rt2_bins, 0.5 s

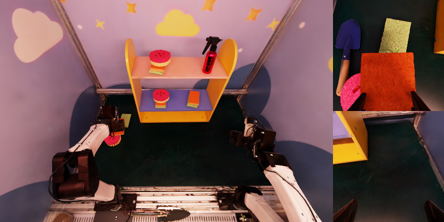R 288 -347 176, 78 -12 -62, -15 -99 0, 97. L 384 356 105, 52 10 -85, 17 -99 -2, 55. Camera -54 62 799, 63 -1 -78, -1 -100 1

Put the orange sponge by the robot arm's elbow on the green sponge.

0 128 128 128 128 128 128 3 175 130 115 127 128 108 219
